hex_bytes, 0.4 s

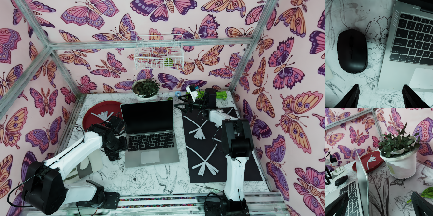R 85 704 606, -95 10 29, 30 34 89, 92. L -237 792 348, 5 99 14, 96 -9 27, 64. Camera 881, -1 78 62, 100 2 0

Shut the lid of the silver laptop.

800800800800800800000635A4E82276596567E802
